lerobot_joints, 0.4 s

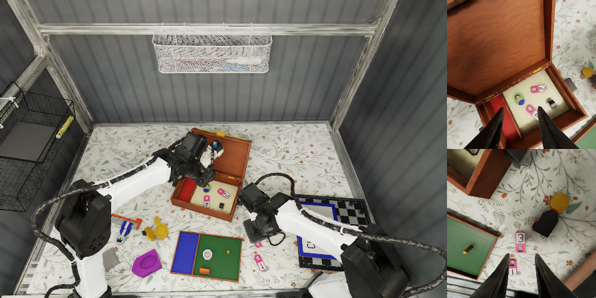R joints 36 79 45 -47 4 17, 201 -164 56, 16 5 -99, 34 -94 1, 41. L joints -36 110 87 -33 3 10, 393 1 123, 41 -37 -83, -73 -68 -6, 53. Camera -122 -49 882, 63 -1 -77, -2 -100 0
{"right_j1.pos": 36.4, "right_j2.pos": 79.1, "right_j3.pos": 45.3, "right_j4.pos": -46.9, "right_j5.pos": 3.9, "right_j6.pos": 17.3, "right_grip.pos": 43, "left_j1.pos": -36.5, "left_j2.pos": 110.4, "left_j3.pos": 86.9, "left_j4.pos": -32.5, "left_j5.pos": 2.8, "left_j6.pos": 10.3, "left_grip.pos": 56}

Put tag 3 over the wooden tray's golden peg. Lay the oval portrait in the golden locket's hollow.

{"right_j1.pos": 36.1, "right_j2.pos": 78.3, "right_j3.pos": 45.0, "right_j4.pos": -45.4, "right_j5.pos": 4.0, "right_j6.pos": 17.7, "right_grip.pos": 42, "left_j1.pos": -33.0, "left_j2.pos": 110.9, "left_j3.pos": 87.7, "left_j4.pos": -36.4, "left_j5.pos": 16.5, "left_j6.pos": 32.5, "left_grip.pos": 56}
